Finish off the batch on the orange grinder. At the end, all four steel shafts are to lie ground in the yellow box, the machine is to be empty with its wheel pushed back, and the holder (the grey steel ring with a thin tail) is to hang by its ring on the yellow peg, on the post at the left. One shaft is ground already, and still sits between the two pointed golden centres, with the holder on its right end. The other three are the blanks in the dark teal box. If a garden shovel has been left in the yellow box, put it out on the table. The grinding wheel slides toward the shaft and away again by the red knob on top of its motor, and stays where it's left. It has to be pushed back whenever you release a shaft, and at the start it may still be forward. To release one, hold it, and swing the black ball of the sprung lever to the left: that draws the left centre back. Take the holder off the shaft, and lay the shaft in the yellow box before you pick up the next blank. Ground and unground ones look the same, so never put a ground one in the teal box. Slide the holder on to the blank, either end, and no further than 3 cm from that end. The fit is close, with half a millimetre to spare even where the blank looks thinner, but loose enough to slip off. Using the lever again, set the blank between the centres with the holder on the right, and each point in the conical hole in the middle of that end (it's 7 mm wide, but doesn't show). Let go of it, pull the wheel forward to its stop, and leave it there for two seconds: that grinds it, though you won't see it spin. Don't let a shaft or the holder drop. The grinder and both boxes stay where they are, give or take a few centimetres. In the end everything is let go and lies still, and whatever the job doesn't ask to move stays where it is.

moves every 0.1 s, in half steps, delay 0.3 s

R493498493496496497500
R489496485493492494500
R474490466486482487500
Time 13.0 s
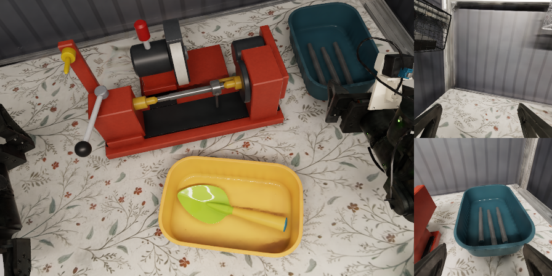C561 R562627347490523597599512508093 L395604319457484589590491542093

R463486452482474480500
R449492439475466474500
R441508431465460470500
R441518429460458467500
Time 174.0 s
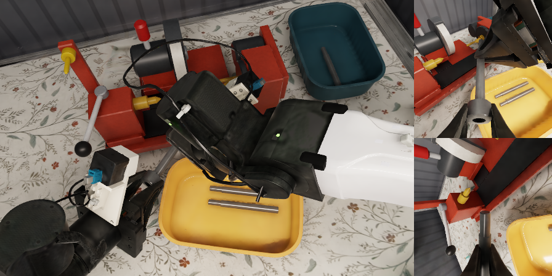C561 R483614313454570555561570462012 L470611293548538579586501448028

L503498507509498494490
R504498503 L503498507507500493490
R505500503 L505500507507500493490
R507500504 L507502507507500493490
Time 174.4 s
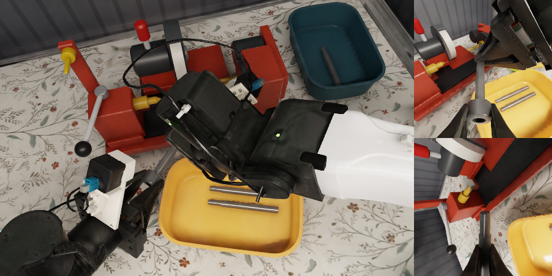C561 R482613313452570554560570462012 L470610293548532582586501449028

R507500504 L509500508507500493490
R507500504 L506500509507500493490
R505500503 L508500512506500493490
R505502503 L509500514506500493490
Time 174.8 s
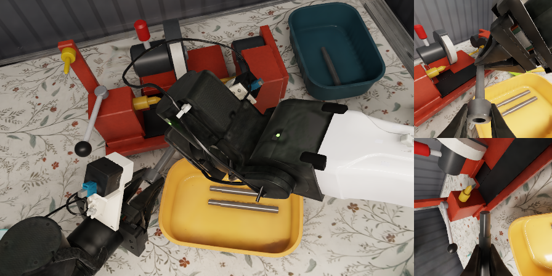C561 R482613313452569554560571462012 L471610294549527583586501449028

R505500503 L511500515
R505502503 L510500512
R505500503 L509500508
R504500501 L505500505
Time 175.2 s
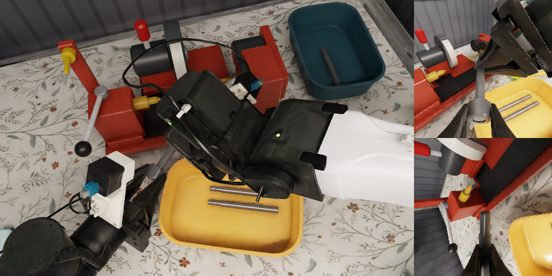C561 R482613313452569554560571462012 L472610296549523584586501449028

L505500505
L505500505
L505500505
L504498503
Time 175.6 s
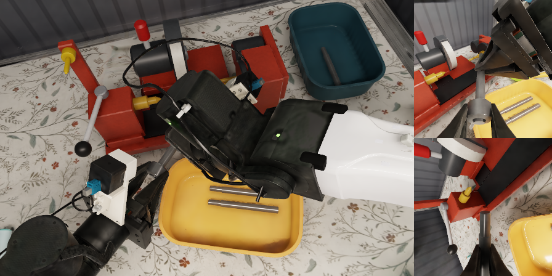C561 R483613313453569554560571462012 L472610296549523584586502449028

L502498502
hold
hold
L502498502
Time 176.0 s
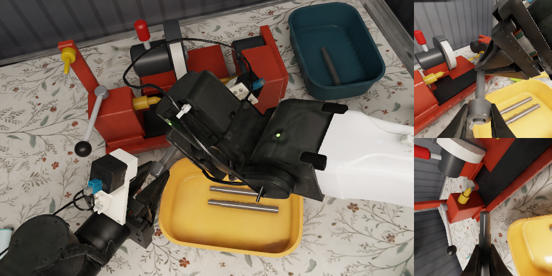C561 R483613313453570555560570462012 L472611296550523584586501449028

hold
hold
hold
hold
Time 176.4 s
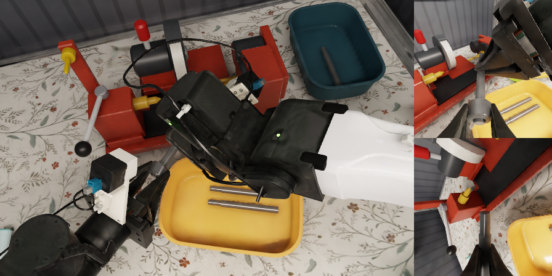C561 R483613313453570555560570462012 L473611297550523584586500449028

hold
hold
L500500500500500500508
hold
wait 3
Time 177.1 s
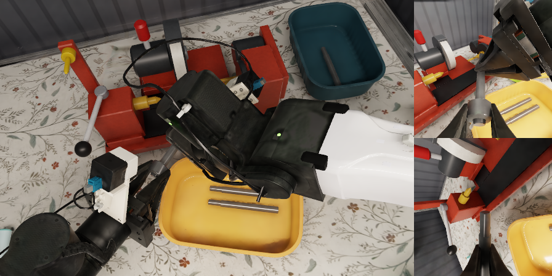C561 R483613313453570555560570462012 L473610297550523584586500449028

L500500500500500500516
L500500500500500500516
L500502500500500500510
R493494503 L499508496
R493494505 L499512496
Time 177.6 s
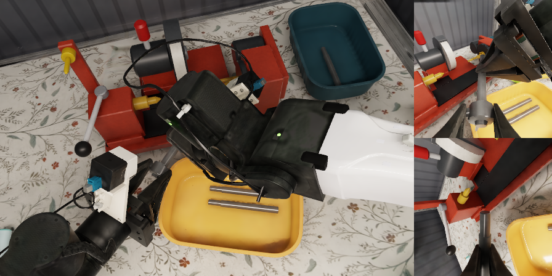C561 R484614313455571554562569462012 L473609297550521584586500449043

R493494505 L499512496
R493494505 L499512494
R493494505 L497510493
R495496503 L491512482
L484512470
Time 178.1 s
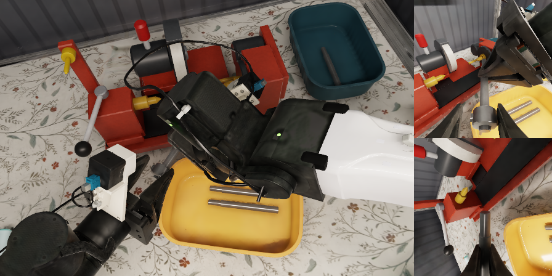C561 R484614313454570554561569462012 L473609297550521584586500449043

L471512461493498503500
L462512457489496504500
L452520476478488510505
L442532492465480513505
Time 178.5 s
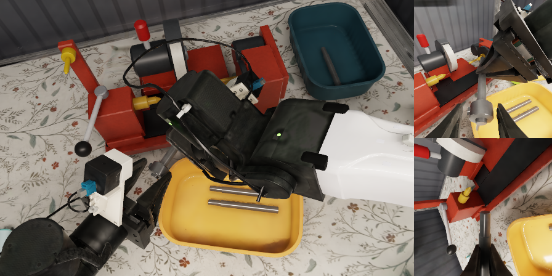C561 R483613313453570554561570462012 L471608294550519585586500449043

R502502500498496498490 L439542510454474515500
R502504498497490495490 L435532519452470515500
R505504495492478488490 L432526521450470514500
R507504493489468482490 L430530521448468516500
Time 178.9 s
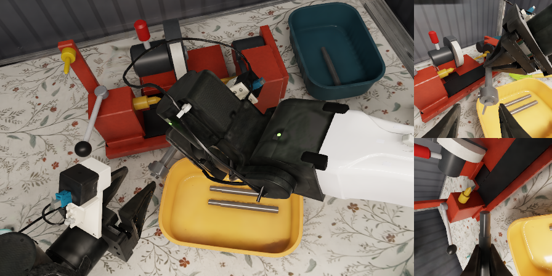C561 R483613313453570554561570463012 L464607293543528586590498456048

R511506494489460475490 L429536516446468515505
R512514490488454471490 L430536512446468515505
R514530482486450467490 L429534510448468516500
R517538477485446462490 L429530510448468516500
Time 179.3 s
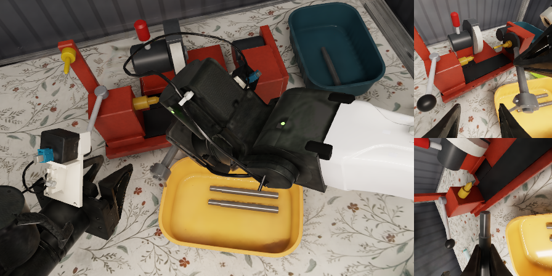C561 R483611313449572547567567469012 L455606299527547584596496471050

R519538475485446462490 L433532509452470515500
R522534474487446463490 L437534508454472513500
R524532474489446463490 L453548509463478511500
R526532473490446461490 L467556514472486509500
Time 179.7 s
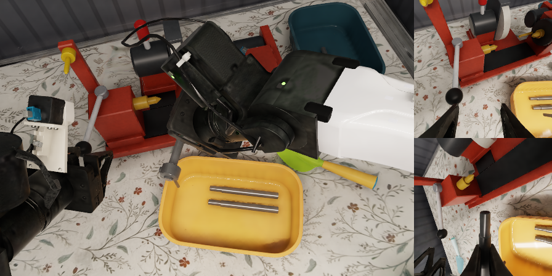C561 R484611313451581532582556486012 L444607305509567574599498489052

R526532473492446462490 L480558518483492505500
R528532473492446460490 L487552524489494504500
R532534474494446460490 L492532521
R534534474494446460490 L495520515
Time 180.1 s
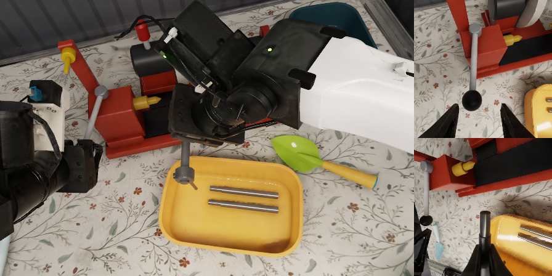C561 R484611313456587521590544508012 L440616308502577564600500496052

R536534475496448460490 L492510509
R538532475496448458490 L491508502
R538532475498448459490 L492510500
R538532475500448459490 L492510498
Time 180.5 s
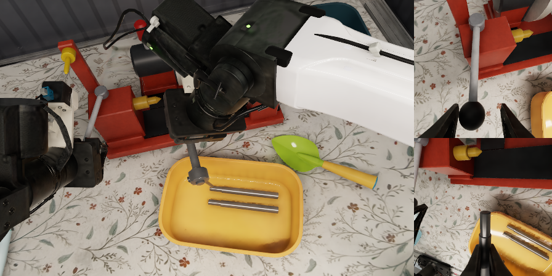C561 R485612312463592515590532528012 L440618311502576564600500497052

R540532475503448458490 L492510498
R540532475504448458490 L493508496
R535530477508448459490 L495506497498498502488
R533528480510448459490 L496504497498500500488
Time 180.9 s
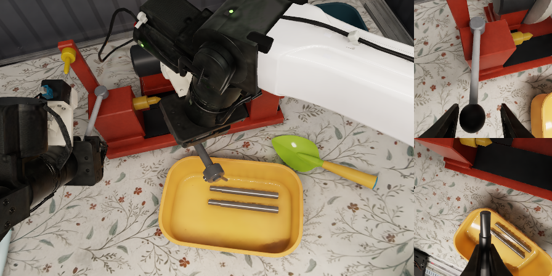C561 R487612312472595512583518553012 L440618311501577564600501497052

R525524497512448462490 L496504497498502500478
R518522512514448462490 L495504497498504500485
R511522525515448464490 L488504498498516500487
R510522529515448464490 L482504500498528500494
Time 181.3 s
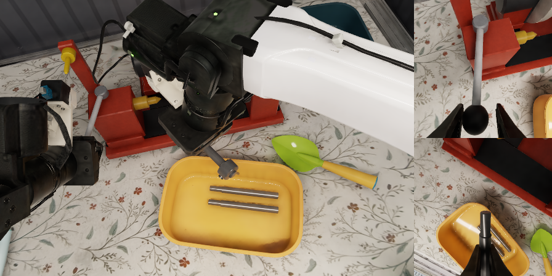C561 R488612312479597514571505570012 L439618311500577564600501498034

R509522528517448465490 L469504504498542500494
R508520530519448465490 L464502507500550500494
R508520530519448467490 L461502512500556500504
R503520533521448469490 L460502514498558500500
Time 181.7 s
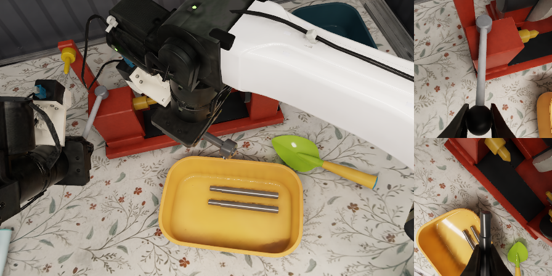C561 R484612320483596523550488586012 L435618312508577563599501486028

R500520539522448472490 L461504519498558500500
R497520542523448476490 L465502521500558500500
R493518545525448479490 L469502524502556500500
R490518547526448481490 L470502527502556500500
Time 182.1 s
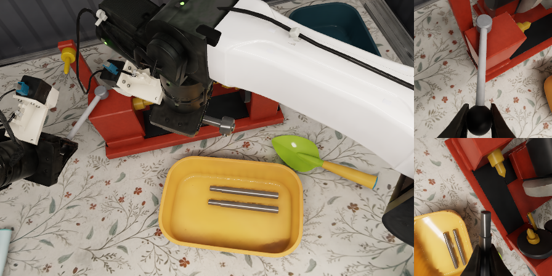C561 R481611325483594531526474593012 L427618314525578558592499461028

R494524550526450483490 L479502522504546501500
R497528553526452483490 L486504518504536501500
R500534549521460486490 L496504511506524501500
R497534546518466491490 L498504508504516499500
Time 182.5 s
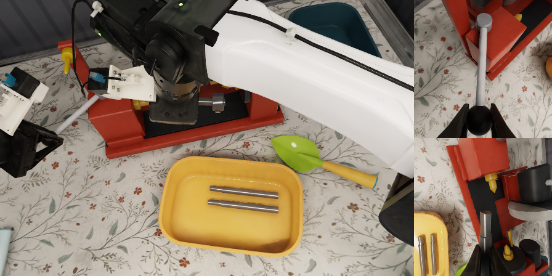C561 R476610331477590538504462592012 L422618318537578550581499442028

R497548542511478496490 L503504505504512499500
R499558536505486497490 L503504505504512501500
R501552525500492498490 L504504503504510501500
R500554518498494498490 L504504503504510501500
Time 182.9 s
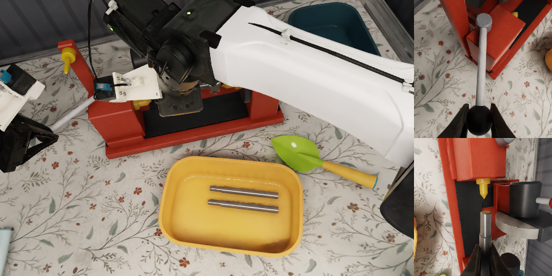C561 R475614338473586543488453587012 L421618319540578548578499438028

R501562515495496495490 L504504503504508501500
R503568513493496494490 L504504503504508501500
R506566511491498492490 L504504501502506500500
R509564508491498492490 L504504501
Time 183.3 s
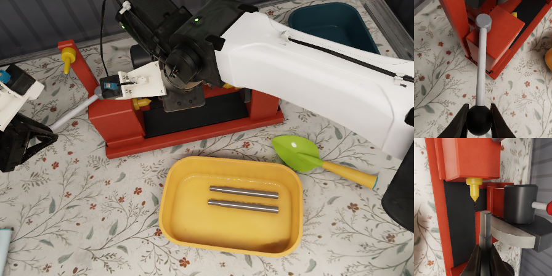C561 R474617342469584545486449585012 L420618319541577548577499436028

R509560506491500492490 L502504500
R509558504491500492490
R511558504491500492490
R512556502492500490490
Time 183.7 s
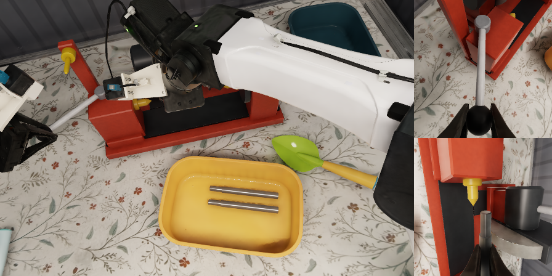C561 R473620345468583545486449585012 L420618319542577549576499435028

R514556501492500490490
R513554498492500490490
R515550497492500490490
R515548497492500490490
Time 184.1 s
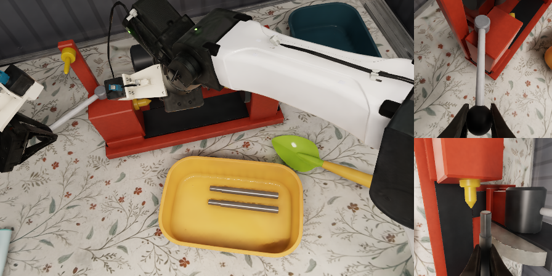C561 R473622346468583545487449585012 L420618319542577549576500435028

R515548495490500490490
R515548495490500490490
R515546495490500490490
R515542495492500490490
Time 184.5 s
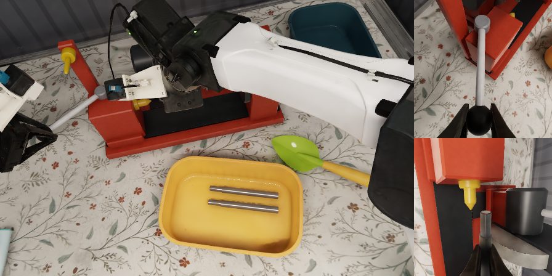C561 R472623346468583546487448585012 L420618319542577549576500435028

R511528494493500493490
R507512493
R503500495
R503496496
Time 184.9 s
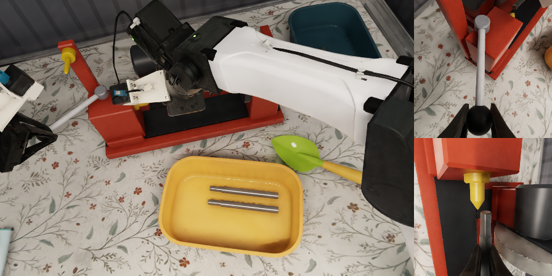C561 R474629346471586543485452586012 L420618319542577549576500435028

R502496498
R500496498
R500496500
R500494500
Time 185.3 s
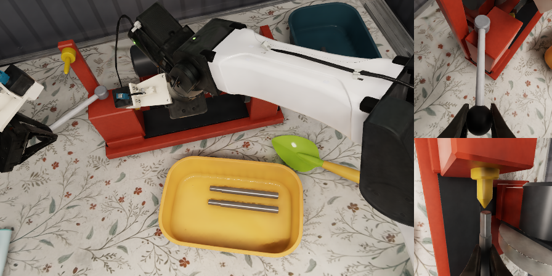C561 R474629346472586542485453587012 L420618319542577549576500435028

R500494500
R500494500
R500494500
R500494500
R500496500 L505504497498496502500
R500496500 L507504495498490502500
R500496500 L517504487498478500500
R498496500 L525504479498468500500
R498496500 L533502476498458500500
R500496500 L536504475498454502500
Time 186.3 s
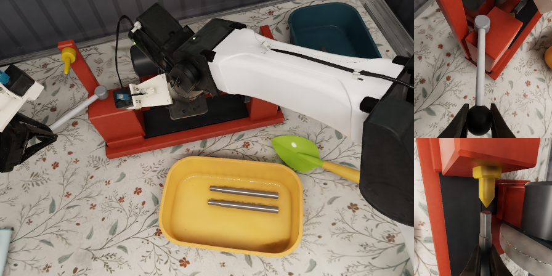C561 R475629346472587542484453587012 L421618319541576549577500436028

R500496500 L537504477498450500500
R500496500 L537502479498450498500
R498494502 L536502483496450497500
R496496499 L531502486497454495500
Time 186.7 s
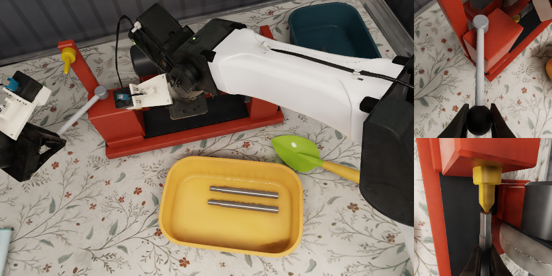C561 R475629346472587542484453587012 L427618314528577558589502454028

R496496501 L525502489499458494500
R493496503 L520502492501464494500
R491496502 L516502493501468494500
R491496502 L513502495501468494500
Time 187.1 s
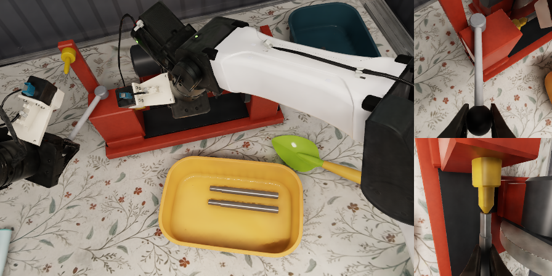C561 R476629346473587541484454587012 L432618312516578561596503471028

R491496502 L513502495501470494500
R489496502 L511502494501472494500
R489496502 L509502494501472494500
R489496502 L505502495501478494500
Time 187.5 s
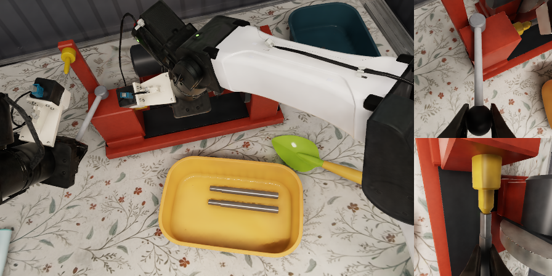C561 R476629346473587541484454587012 L435618312510578562598503480028

R491496502 L501502496502484492500
R491496502 L498502498502488492500
R491496502 L496502497502488492500
R491498502 L496502497502488492500
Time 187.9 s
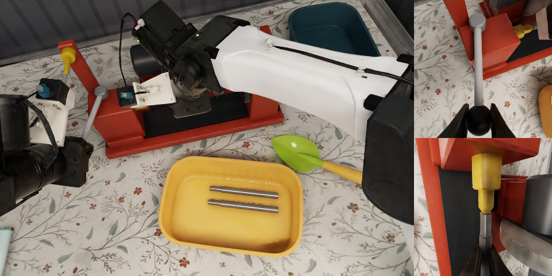C561 R476629346473587541484454587012 L437618311506578562599503486028

R491498502 L498502498502488492500
R491496502 L496502497502488492500
R491496502 L496502497502488492500
R491498502 L496502497502488492500
R491496502 L496502497502488492500
R491496502 L496502497502488492500
R491496502 L496502497502488492500
R493498503 L496502497502488492500
R493498503502500502506 L496502497502488492500
R496498501 L496502497502488492500
R498500502502500502514 L496502497502488492500
R500500500502498502514 L496502497502488492500
R506502499500500502518 L496502497502490492500
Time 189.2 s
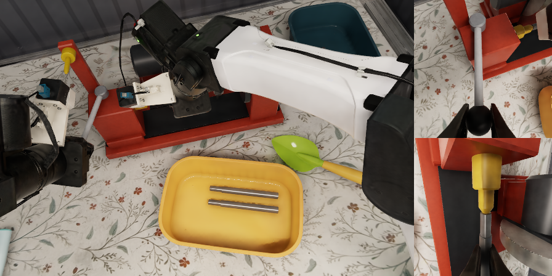C561 R476629346473587542484453587015 L437618311506578562599503486028

R531512496493504496509 L496502497502488492500
R544510493487514502505 L496502497502488492500
R548504485484520507500 L496502497502488492500
R553490478483528515500 L496502497502488492500
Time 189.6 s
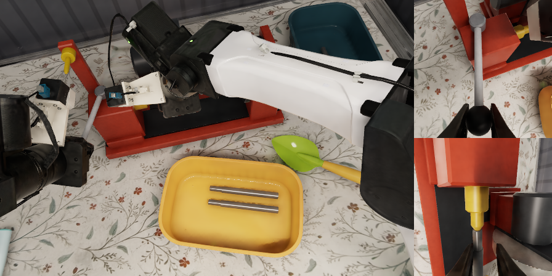C561 R470626347466583545486448584034 L437618311506578562599503486028

R557478473480534520500 L496502497502488492500
R557474471479536524500 L496502497502488492500
R555480468475538523500 L496502497502488492500
R551492478471538521500 L496502497502488492500
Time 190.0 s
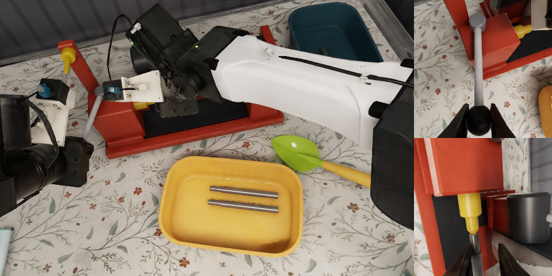C561 R470621346458576549504448585035 L437618311506578562599503486028

R547500491467538520500 L496502497502488492500
R539498510468536518510 L496502497502488492500
R536492524467536520510 L496502497502488492500
R531478539469538520511 L496502497502488492500
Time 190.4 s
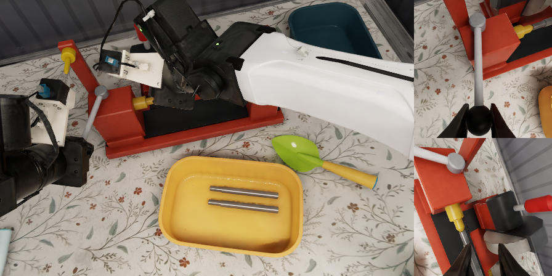C561 R469611346450568553528454584037 L437618311506578562599503486028

R531484549467538520506 L496502497502488492500
R534504556464540517509 L496502497502488492500
R534530556461538512506 L496502497502488492500
R532552552457538512508 L496502497502488492500
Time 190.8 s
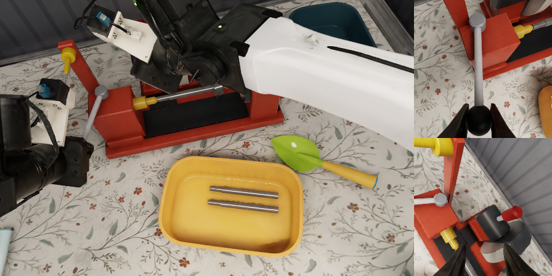C561 R465594352442556559550467580051 L437618311506578562599503486028

R533560550457536510505 L496502497502490492500
R534588544459536510500 L496502497502488492500
R534612542459538510500 L496502497502488492500
R530634541462532505500 L496502497502488492500
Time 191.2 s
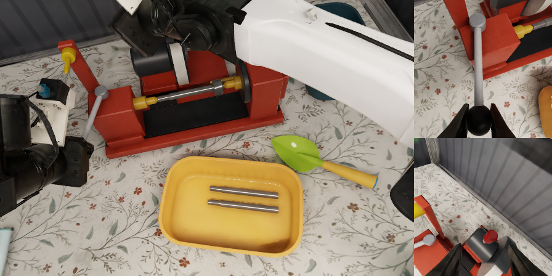C561 R461586360439547564566484574060 L437618311506578562599503486028

R528646542466528497500 L496502497502488492500
R536636534470522486500 L496502497502488492500
R541628531473518482500 L496502497502488492500
R543614529478516479494 L496502497502488492500
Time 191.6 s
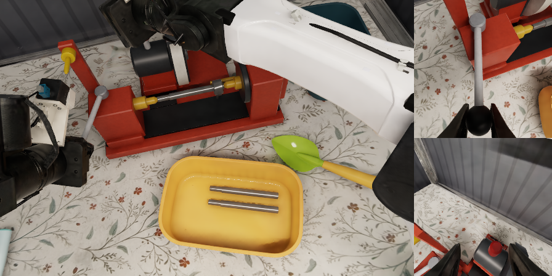C561 R458591364439543566573501568060 L437618311506578562599503486028

R543612531478514477494 L496502497502488492500
R543618531477512473500 L496502497502488492500
R543616531477512473500 L496502497502488492500
R545604530479510473500 L496502497502488492500
